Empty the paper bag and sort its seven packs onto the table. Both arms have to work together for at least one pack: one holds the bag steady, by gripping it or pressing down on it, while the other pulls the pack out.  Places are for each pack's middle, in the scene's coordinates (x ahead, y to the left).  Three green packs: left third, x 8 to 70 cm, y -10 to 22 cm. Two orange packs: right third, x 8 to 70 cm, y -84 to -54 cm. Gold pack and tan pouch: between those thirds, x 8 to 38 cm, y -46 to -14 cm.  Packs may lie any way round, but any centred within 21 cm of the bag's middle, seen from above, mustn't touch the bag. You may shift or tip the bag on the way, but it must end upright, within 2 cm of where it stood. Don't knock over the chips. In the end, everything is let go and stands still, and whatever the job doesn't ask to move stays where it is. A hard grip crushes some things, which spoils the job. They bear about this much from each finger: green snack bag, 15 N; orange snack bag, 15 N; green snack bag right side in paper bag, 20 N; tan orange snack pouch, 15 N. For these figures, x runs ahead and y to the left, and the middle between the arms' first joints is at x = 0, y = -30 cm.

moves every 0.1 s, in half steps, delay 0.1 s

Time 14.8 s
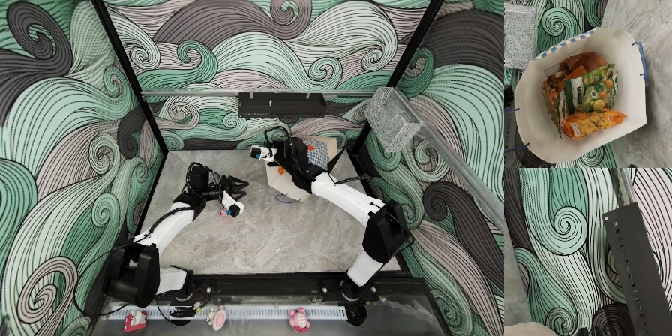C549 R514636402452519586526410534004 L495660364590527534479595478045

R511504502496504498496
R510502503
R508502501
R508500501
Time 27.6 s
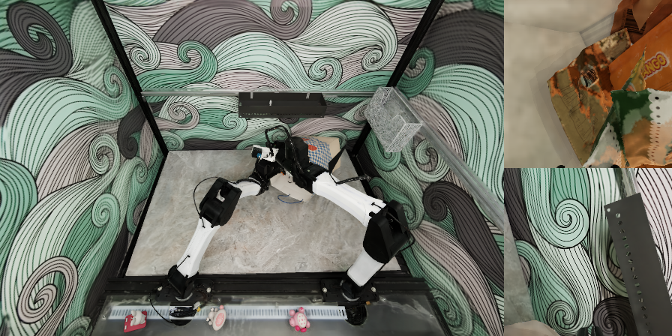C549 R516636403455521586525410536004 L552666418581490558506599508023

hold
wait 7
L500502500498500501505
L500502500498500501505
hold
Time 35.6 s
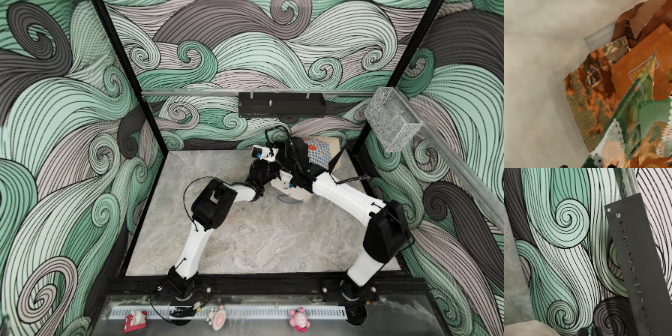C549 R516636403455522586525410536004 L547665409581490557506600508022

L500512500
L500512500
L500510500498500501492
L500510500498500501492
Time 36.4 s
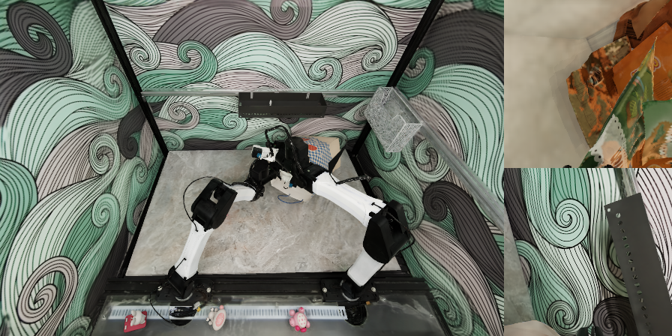C549 R516636403455522586525410536004 L547665409581490558506600508017

L500510500498500501507
L500510500
L500510500
L500510500
L500510500
L500510500
L500508500
L500508500
L500508500
L500508500
L500508500
L500508500
L500508500
L500506500
L500506500
L500506500
L500504500
L500504500
L500504500
hold
L487500482
L476498463
L460488445496498501500
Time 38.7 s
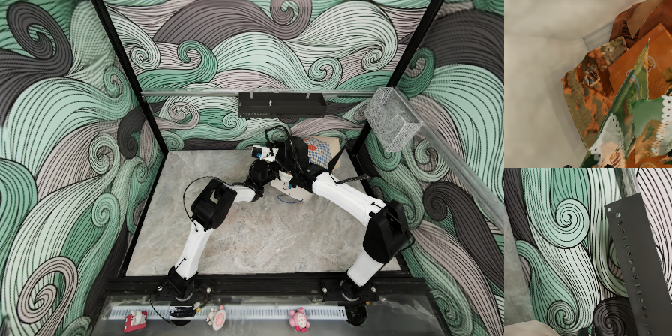C549 R516636403455522586525410536004 L546668408581492558505600506016

L451454437496496495500
L446434433494494492500
L446430433493494490500
L500500500500500500500
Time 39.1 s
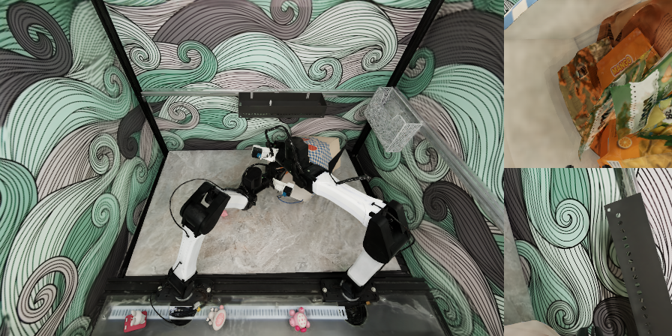C549 R516636403455522586525410536004 L537667398580496560504600501015

L500500500500500500500
L509516509
L496514495
hold
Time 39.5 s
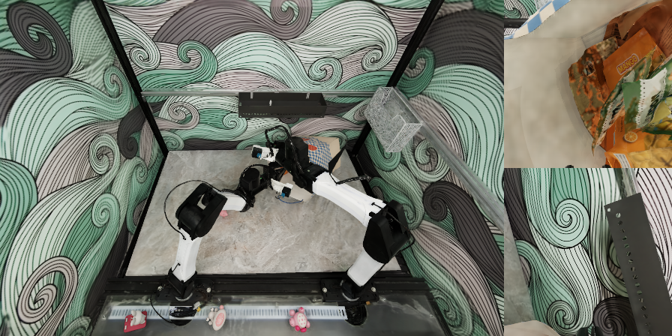C549 R516636403455522586525410536004 L536666397580495560505600502015

hold
hold
L508504507500510507514
L515512514501520512507
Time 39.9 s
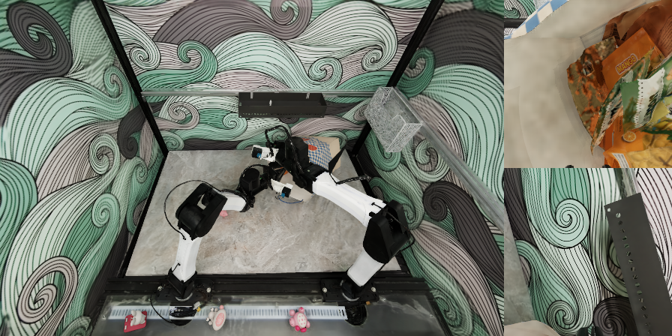C549 R516636403455522586525410536004 L536666397580495560505600501017

L521516519502526516510
L525520524502528516505
L524538520499526518505
L521544509495520516500
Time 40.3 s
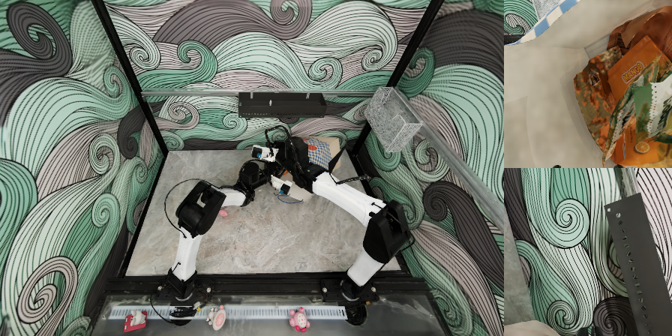C549 R516636403455522586525410536004 L538664399585496552502600505029

L519544506495520516509
L519538509493518515509
L518534514496518515505
L516536515496518515500
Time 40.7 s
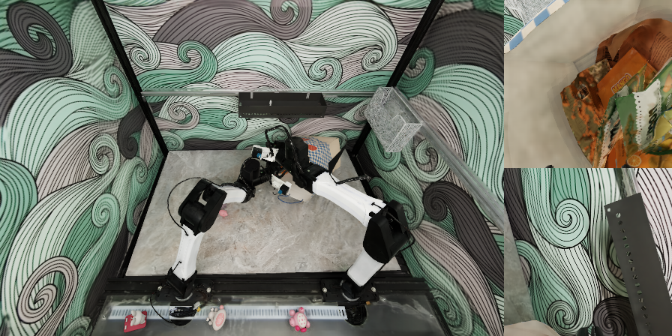C549 R516636403455522586525410536004 L540666400589500545497600505038

L514536512495516514500
L511536509493512510500
L508534504493510508500
L506528505493506508500
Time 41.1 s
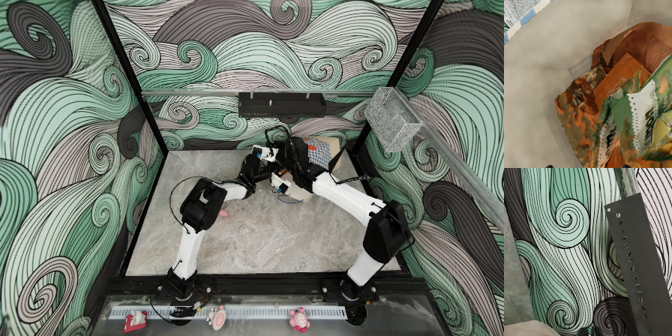C549 R516636403455522586525410536004 L542667401591503540494600506038

L506526505495506506500
L505524506494504505500
L502520506495502504500
L501516504
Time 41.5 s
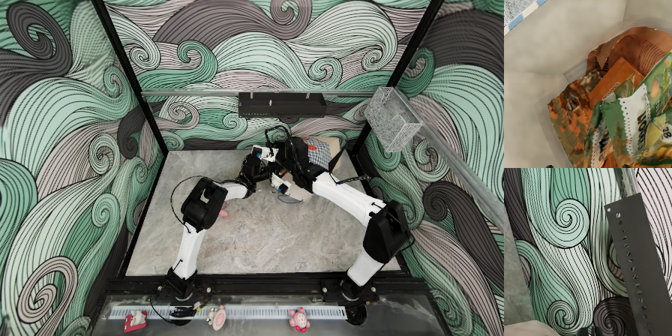C549 R516636403455522586525410536004 L542669402592505538492600505038

L501506502
hold
L500496500
hold
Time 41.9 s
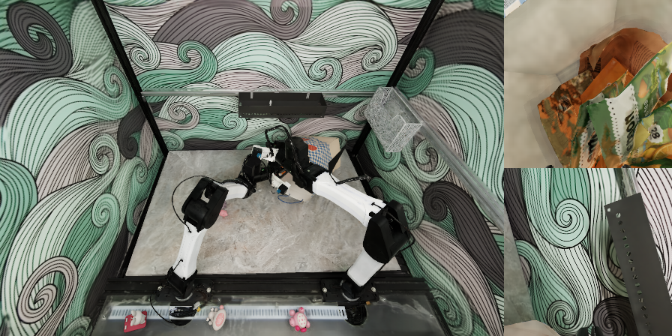C549 R516636403455522586525410536004 L542671402592507538491600503038

hold
L513492528505488494495
L523486552511478487495
L523488552511478487500
L525488548508478487500
L530482538506480488500
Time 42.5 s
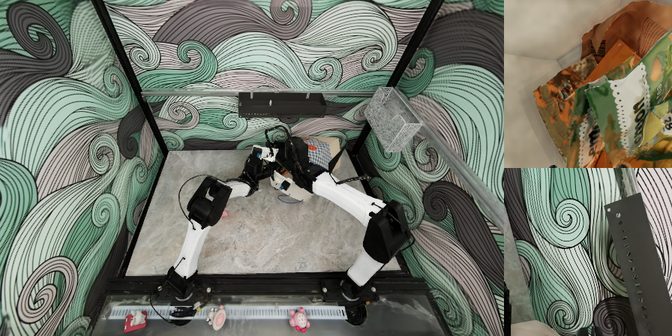C549 R516636403455522586525410536004 L544672410589504545493600506034

L530474530506484488500
L529476523505488489500
L526484518502492493500
L526490518501494494500
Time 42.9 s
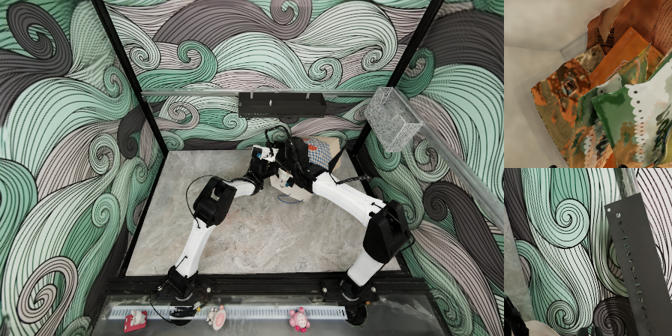C549 R516636403455522586525410536004 L549670414587499549496599509034

L520496510498496497500
L519502506496496498500
L519506506494496499500
L523504508
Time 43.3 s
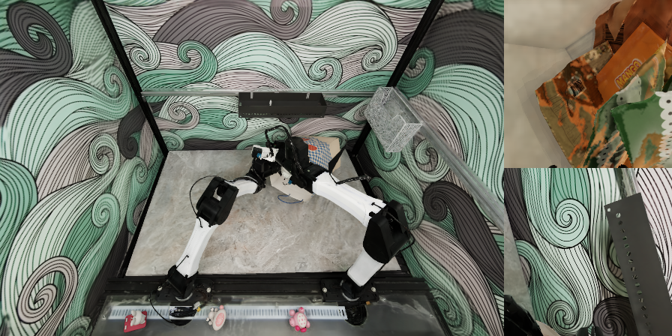C549 R516636403455522586525410536004 L551668416587497550497599511034

L523506508
L523506508
L518508504
L514510502
